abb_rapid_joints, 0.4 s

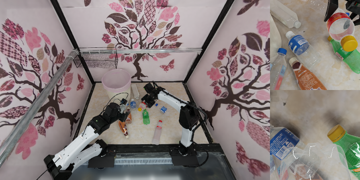R joints 34 111 93 -55 -10 79, 348 -36 136, 16 32 -93, -66 -67 -34, 58. L joints -40 49 49 -36 -2 -2, 225 125 242, 65 -48 -60, -60 -80 0, 55. Camera -125 54 897, 64 0 -77, -1 -100 -1
T_ROB_R: MoveAbsJ [33.7,110.8,93.3,-54.7,-10.2,79.1], vmax, fine, tool0;
T_ROB_R: g_MoveTo 57.9;
T_ROB_L: MoveAbsJ [-39.9,49.2,48.8,-35.9,-1.7,-1.7], vmax, fine, tool0;
T_ROB_L: g_MoveTo 54.7;

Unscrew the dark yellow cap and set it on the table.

T_ROB_R: MoveAbsJ [37.3,107.1,93.0,-55.7,-14.2,91.9], vmax, fine, tool0;
T_ROB_R: g_MoveTo 47.8;
T_ROB_L: MoveAbsJ [-43.0,51.4,53.2,-38.6,0.9,0.0], vmax, fine, tool0;
T_ROB_L: g_MoveTo 54.1;
